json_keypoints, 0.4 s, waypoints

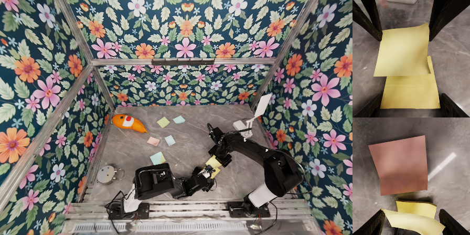R 243 -182 55, 1 1 -100, -76 -65 -1, 75. L 177 -122 13, 57 -67 -48, -76 -65 0, 81. Camera -122 62 893, 64 0 -77, -1 -100 -1
{"right": {"points": [242.0, -183.4, 174.7, 278.6, -151.2, 55.4, 206.7, -212.5, 54.1]}, "left": {"points": [108.8, -41.2, 70.1, 138.6, -154.1, 12.6, 215.5, -88.9, 12.9]}}

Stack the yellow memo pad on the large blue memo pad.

{"right": {"points": [239.7, -187.6, 183.4, 273.6, -158.1, 63.1, 204.2, -218.3, 63.8]}, "left": {"points": [110.9, -42.5, 70.2, 144.3, -152.2, 12.8, 213.7, -93.9, 13.2]}}
